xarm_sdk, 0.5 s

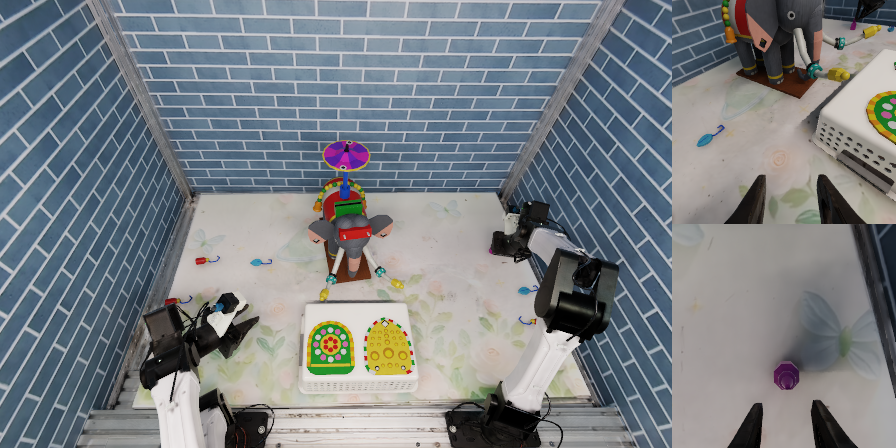R 474 -461 56, 49 -8 -87, -16 -99 0, 35. L 211 254 151, 67 -63 -38, -71 -70 -10, 38. Camera -123 63 882, 64 -2 -77, -1 -100 1
right.set_servo_cartesian([474.1, -461.1, 55.6, 179.8, -30.0, -9.3])
right.set_gripper_position(319)
left.set_servo_cartesian([210.8, 253.5, 150.6, -165.7, -66.7, -58.8])
left.set_gripper_position(346)

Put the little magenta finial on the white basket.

right.set_servo_cartesian([474.1, -461.1, 55.6, 179.8, -30.1, -9.4])
right.set_gripper_position(321)
left.set_servo_cartesian([205.7, 248.9, 148.1, -170.9, -67.9, -55.3])
left.set_gripper_position(348)
